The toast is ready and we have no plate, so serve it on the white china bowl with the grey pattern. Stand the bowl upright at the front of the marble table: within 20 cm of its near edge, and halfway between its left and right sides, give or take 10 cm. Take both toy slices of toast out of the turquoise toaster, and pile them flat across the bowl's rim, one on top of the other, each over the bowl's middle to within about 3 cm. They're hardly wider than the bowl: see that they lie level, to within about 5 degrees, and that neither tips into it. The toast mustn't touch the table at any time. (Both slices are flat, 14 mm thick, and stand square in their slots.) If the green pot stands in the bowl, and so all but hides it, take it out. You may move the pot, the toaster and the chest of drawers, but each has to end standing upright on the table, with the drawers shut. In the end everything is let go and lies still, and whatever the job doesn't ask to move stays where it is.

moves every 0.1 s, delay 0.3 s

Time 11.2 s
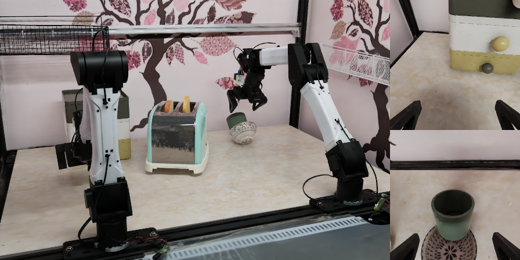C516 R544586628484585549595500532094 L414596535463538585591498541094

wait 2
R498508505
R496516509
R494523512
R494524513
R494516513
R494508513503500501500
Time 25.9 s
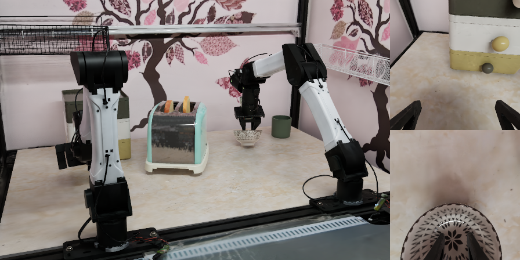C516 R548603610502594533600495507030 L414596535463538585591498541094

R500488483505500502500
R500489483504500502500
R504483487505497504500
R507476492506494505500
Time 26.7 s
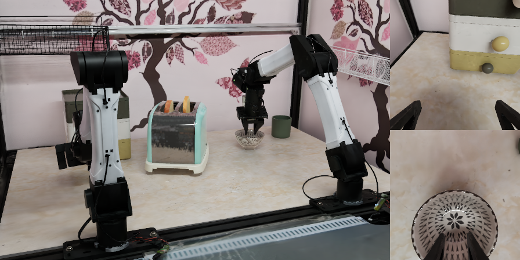C516 R549600601499593537600498509030 L414596535463538585591498541094

R513488507505481508500
R507490503505483507500
R503489502505485506500
R502488502505487506500
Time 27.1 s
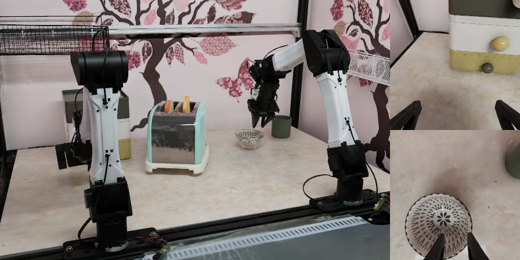C516 R556595604488591539598504520030 L414596535463538585591498541094

R503487503505489506500
R505488503505490505500
R505489502504490505500
R504490501504491505500
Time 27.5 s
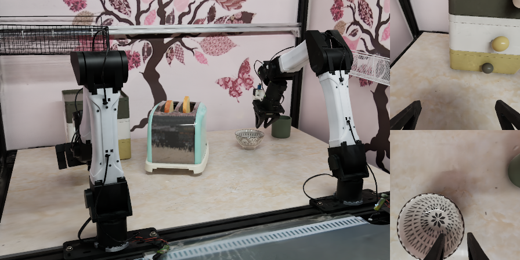C516 R559596606479590538595508531030 L414596535463538585591498541094

R501491500504493504500
R499491499503494504500
R498491498503495503500
R499492498503496503500
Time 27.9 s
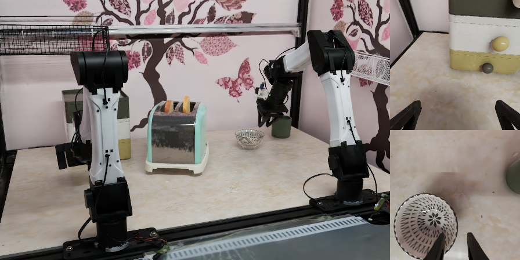C516 R561595607475589538593510536030 L414596535463538585591498541094

R500492498503497503500
R500492498502498503500
R500492498502498502500
R499490499502499501500
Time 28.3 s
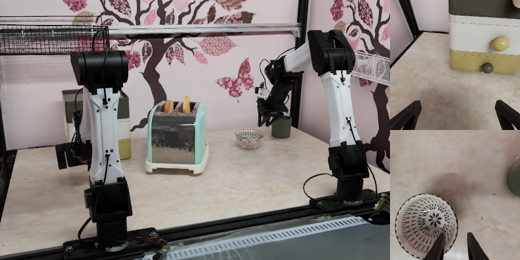C516 R561595607474589538592511539030 L414596535463538585591498541094

R499492499
R500496499
hold
R500502499
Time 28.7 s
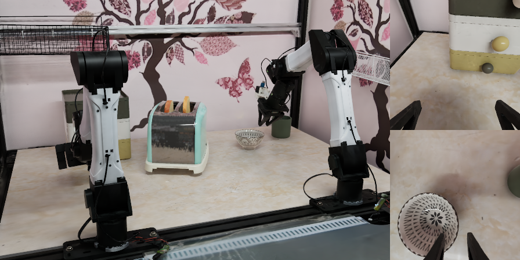C516 R561593607472588539591512540030 L414596535463538585591498541094

R500502500
hold
hold
R499511503
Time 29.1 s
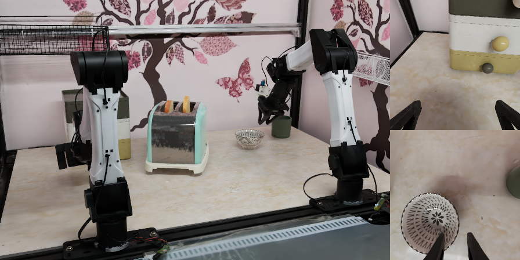C516 R561593607471587539591512540030 L414596535463538585591498541094

R498518505
R498521505
R498526505
R498528504497500499500
R498528504497500499500
R498525503497500499500
R498523502
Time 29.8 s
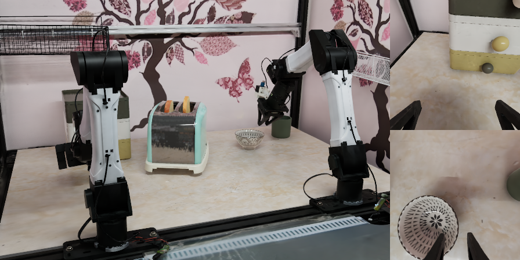C516 R560595608471587541591511540030 L414596535463538585591498541094

R498523502
R498524502
R498525501497500499500
R498522500497500499500
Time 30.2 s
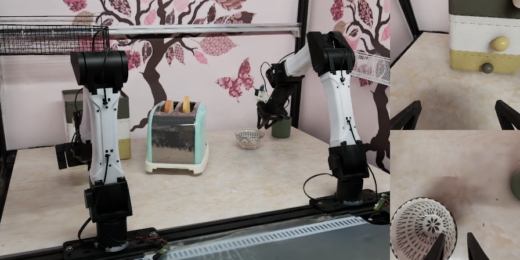C516 R560598609471587540591511540030 L414596535463538585591498541094

R499519500
R499516500
R499516500
R499516499497500499500
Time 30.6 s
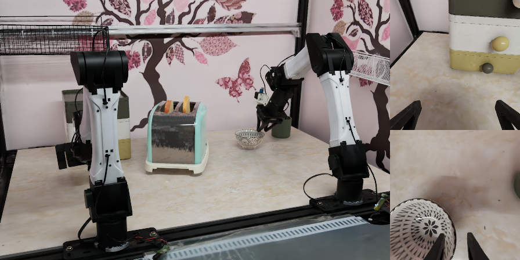C516 R560600609471587540591511540030 L414596535463538585591498541094

R499516499497500499500
R500514499
R500509499
R499503499
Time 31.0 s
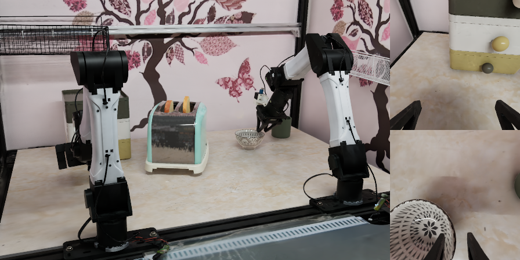C516 R560602609471587539591512540030 L414596535463538585591498541094

R499500500500500500470
R499499500500500500470
R500499500500500500488
R502502498499501498493
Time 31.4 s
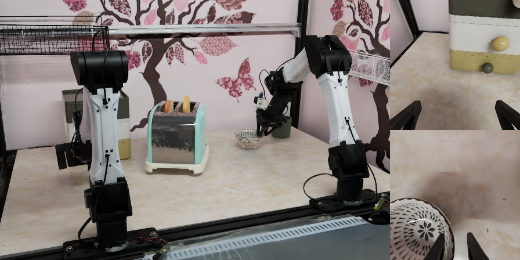C516 R560605609472588538591512540012 L414596535463538585591498541094

R502502498499501498493
R503502498499501498493
R502502498
R502502498
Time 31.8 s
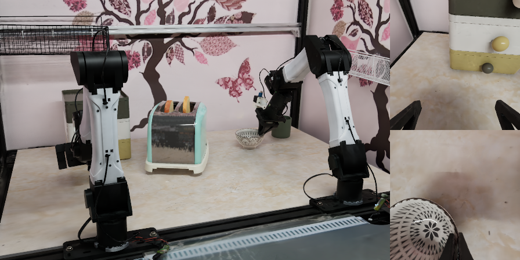C516 R559604610470587539590513541007 L414596535463538585591498541094

R502502498
R502502498
R502502498
R503502498
R503502498
R503502498
R503502498
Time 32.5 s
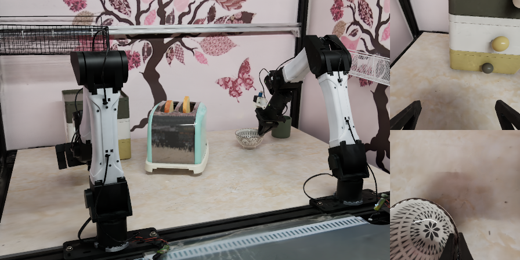C516 R559604610470587539591513540007 L414596535463538585591498541094

R503502498
R503503498
R503502498
R502502498
R502488499
R502474499
R501453495
R496434493
R487432483503494506494
R477434476506488510494
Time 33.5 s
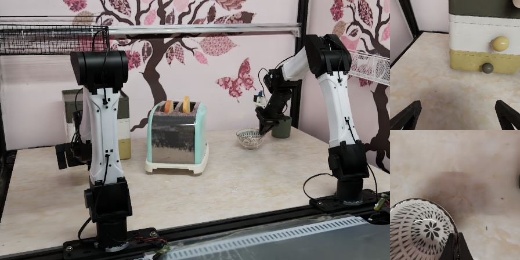C516 R561603608476591535592509538007 L414596535463538585591498541094

R472445469507485511494
R470461464505483512494
R468474461504482512494
R467478461504482512494
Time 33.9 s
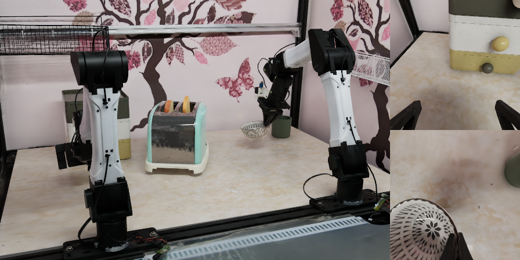C516 R562590600479592532590505543007 L414596535463538585591498541094

R470475476505486513494
R470472478506487514494
R469472476507486515494
R467474466506484515494
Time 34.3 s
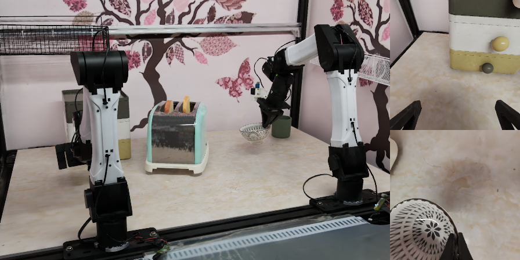C516 R558591586476594524583507555007 L414596535463538585591498541094

R468473477506487515494
R468472478506487515494
R469475475505487515494
R467477465504485515494
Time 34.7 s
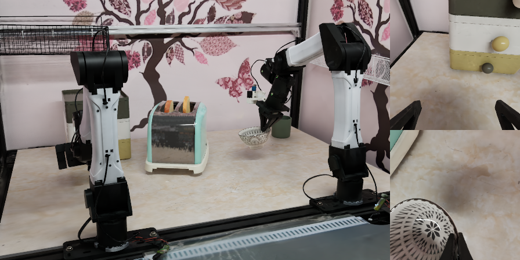C516 R555590575473594520577508564007 L414596535463538585591498541094

R469475475504487515494
R469475474504487516494
R469477471503487515494
R467479462502485515494
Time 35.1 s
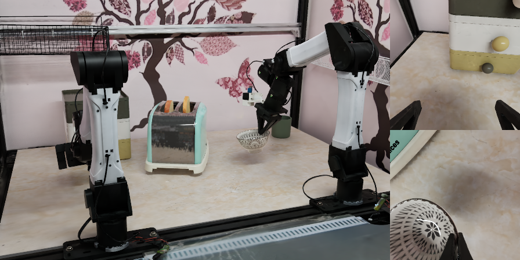C516 R552590565470594517569509572007 L414596535463538585591498541094

R469477473503488515494
R470477473502488516494
R469479470501488515494
R466481460500485515494
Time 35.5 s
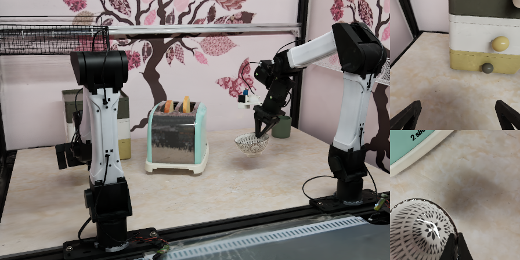C516 R548589554468594512560510579007 L414596535463538585591498541094

R469479470500488515494
R467479471500489515494
R464480470499489515494
R460482461499486515494
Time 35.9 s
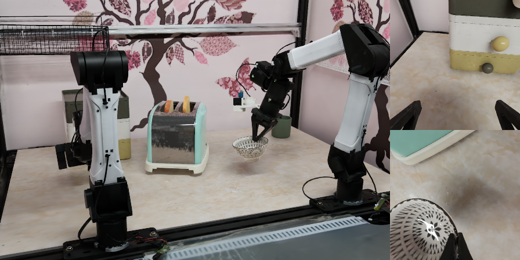C516 R545589544466594508550511586007 L414596535463538585591498541094

R466481472499490515494
R465482474498491515494
R460484473497490516494
R458486470497489516494
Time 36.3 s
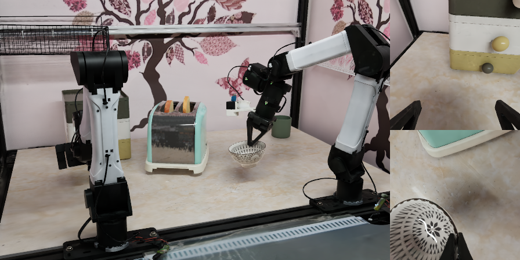C516 R540590535466594503539511591007 L414596535463538585591498541094

R461493474497491515494
R464498480496494515494
R468505486496497514494
R470508490496499514494
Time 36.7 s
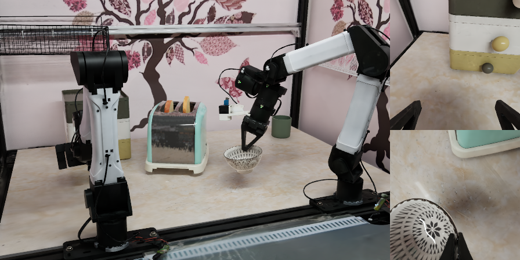C516 R534591526465594498527512595007 L414596535463538585591498541094

R472508494496500515494
R472504498497500515494
R472500500498500515494
R472492500498500516494
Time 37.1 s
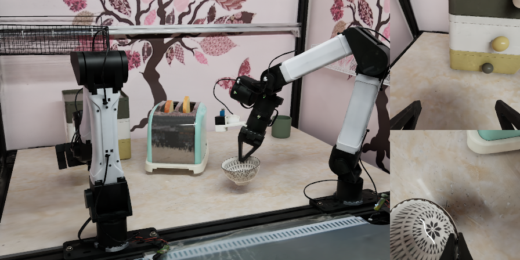C516 R533599522466594496525513596007 L414596535463538585591498541094

R473491499498500515494
R475492498497500514494
R478495497497499513494
R480497497496499512494
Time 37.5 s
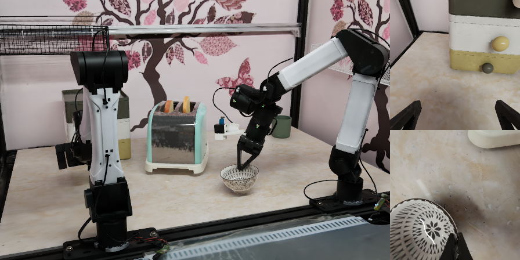C516 R532603523464593497525513596007 L414596535463538585591498541094

R483500496496499510494
R485502496496499509494
R487502496496500507494
R489502496496500506494
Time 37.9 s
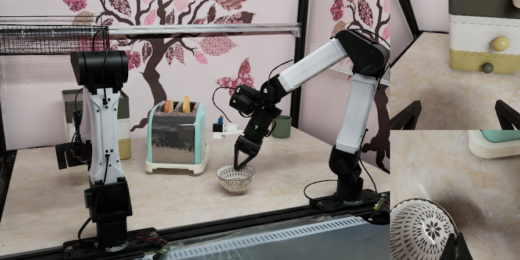C516 R529603523459591497524514596007 L414596535463538585591498541094

R491501496496500505494
R493501496497499504494
R493501496497499504494
R493501496497499504494
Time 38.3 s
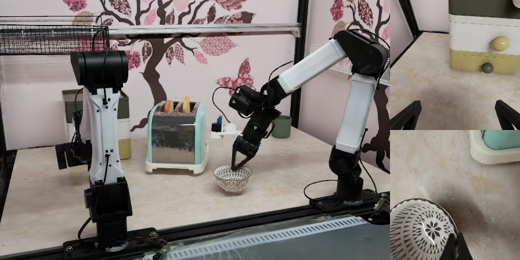C516 R528603523456590496524516596007 L414596535463538585591498541094

R494501497497500504494
R497500497497500503494
R499500498
hold
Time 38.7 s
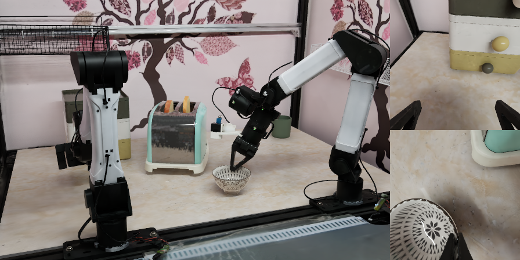C516 R526604522454589495523517596007 L414596535463538585591498541094

hold
hold
hold
hold
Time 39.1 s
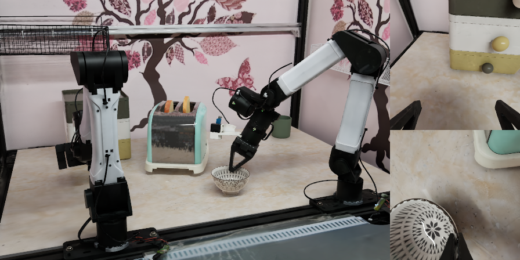C516 R526604522453588494523519595007 L414596535463538585591498541094

R500502500500500500494 L512492500497502500500
R501504501501500499494 L525483499495505499500
R501504501501500499514 L535474499493506499489
R501504502501500499508 L535471498492506499489
R500502502501500500506 L534479496488505499494
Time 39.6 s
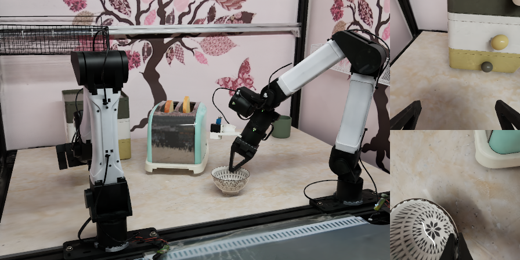C516 R526604521453588493523520595007 L417595535466540585592498538094

R494493503502499503500 L523495492487502498500
R491489504503499505512 L523497491487502498493
R491489505503499505512 L525494491487502498493
R491489504503499505507 L531483492488504498500
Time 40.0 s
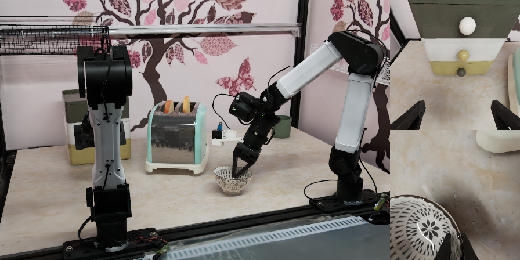C516 R528608521457590493525519595015 L430582537473542587596500529084

R491489504503500505500 L524483494491503499500
R494477504502500505500 L530479492489503499493
R497464504502500504500 L539478490485505499493
R508455505503500505500 L551468490484507499490
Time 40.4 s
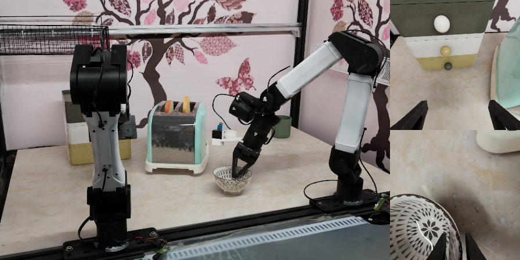C516 R528608521457590493524519595026 L440578537480549585597501523077

R520454504503500505500 L553463488484507499493
R536467502503500505505 L543474487483505500490
R541477500503499506505 L534487489481503500493
R543486498503498507500 L528495491481502501500
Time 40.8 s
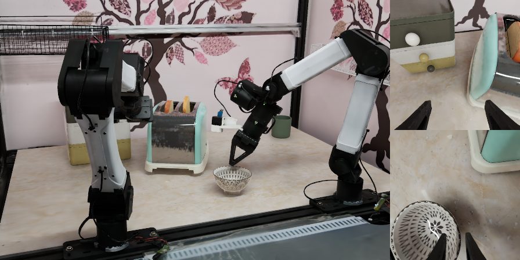C516 R528595524450587499523515596026 L457565538490557582599501511065

R533497494501497504500 L517500491485501502500
R531497493501496504500 L518496498487502501492
R531494495502495506500 L520494505488503501492
R538491497503496508500 L527488515488505501500
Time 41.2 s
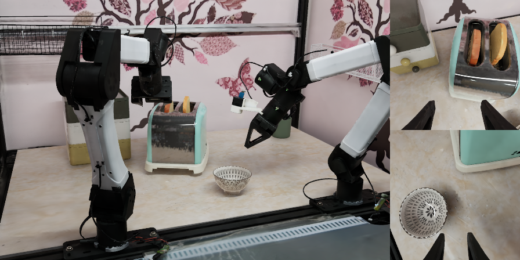C516 R541586528442581508526509596031 L471558539496567574600502504058

R528493493501495506500 L522493509490504500500
R525494490501493507507 L519496511489505500493
R526494489501492508507 L518498515488505500493
R534490493502494510500 L523495524488506500500
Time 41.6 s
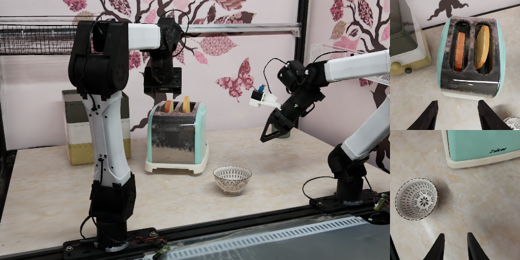C516 R552582531437576516528504596031 L479554544499573569600502499051

R523492489501493508500 L518499516490505500500
R516491486501490509500 L515505513490506501500
R510487486502490509500 L512507512490505501500
R513485492502493510500 L512506518492505501500
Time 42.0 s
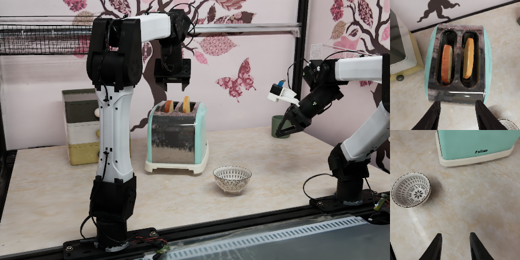C516 R563580533433572520530501595037 L485552554503577563600500495044

R508486491502493509500 L510508514492504501500
R501490490499493508500 L506510509493504501500
R496492489499494507500 L503509506495503501500
R494493490498495506500 L501509505496502501500
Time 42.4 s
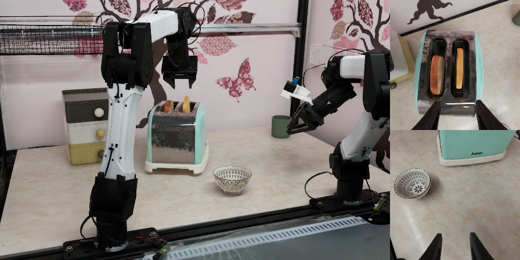C516 R569577533429567521526497597037 L490552561506580559600500491044

R495493492498497505500 L499508506496501501500
R495494494497499505500 L499507507497501501500
R496494495496500505500 L498507507497500501500
R496495496497500504500 L498507506497500501500
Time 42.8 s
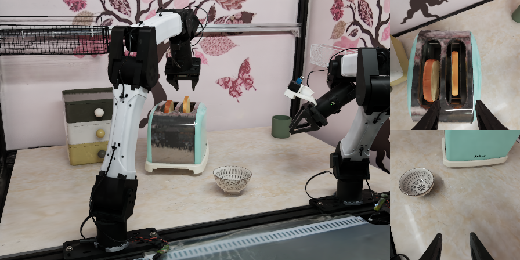C516 R569577532427566518521497598037 L492554563507582557599499489044

R498496497497500503500 L498506506
R498498498 L497506503
L496505500
L496504499
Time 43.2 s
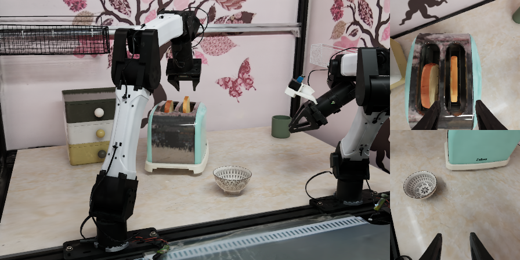C516 R568576531424563516521500598037 L492555566507582557599499489044

L496504499
L497504499
L497504499
L497504499
